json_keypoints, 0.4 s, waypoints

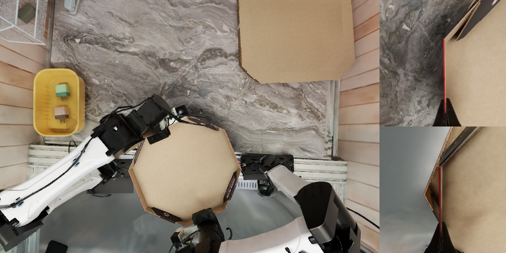R -152 -60 96, -1 -3 -100, 93 37 -1, 1. L 167 75 97, 12 -29 -95, -93 -37 0, 1. Camera 139 -13 739, 2 0 -100, -3 -100 0
{"right": {"points": [-151.1, -56.5, 215.9, -161.6, -63.5, 96.1, -142.0, -55.7, 95.8]}, "left": {"points": [152.6, 110.6, 210.5, 156.9, 71.4, 96.7, 176.6, 79.2, 96.7]}}

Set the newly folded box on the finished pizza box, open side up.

{"right": {"points": [-165.9, -51.2, 203.9, -174.9, -56.9, 84.0, -156.3, -49.6, 83.9]}, "left": {"points": [139.2, 108.2, 199.9, 145.4, 67.7, 86.7, 163.9, 75.5, 86.7]}}
